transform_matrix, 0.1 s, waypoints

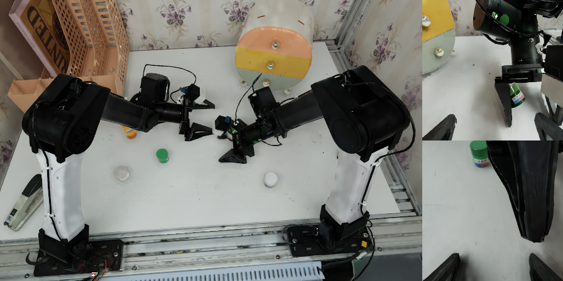R 284 -66 14, 1 78 -63, 100 -4 -3, 75. L 351 -37 77, -5 -96 -26, -100 4 1, 88. Camera -122 -8 718, 53 -3 -85, -7 -100 -1
right matrix: 0.047 0.999 0.008 0.284 0.630 -0.036 0.776 -0.066 0.775 -0.031 -0.631 0.014; gripper: 0.075
left matrix: -0.002 -0.999 -0.045 0.351 -0.264 0.044 -0.963 -0.037 0.964 0.010 -0.264 0.077; gripper: 0.088

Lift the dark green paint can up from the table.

right matrix: 0.037 0.999 0.014 0.286 0.632 -0.035 0.775 -0.066 0.774 -0.020 -0.632 0.016
left matrix: -0.002 -1.000 -0.031 0.351 -0.268 0.030 -0.963 -0.037 0.963 0.007 -0.268 0.077
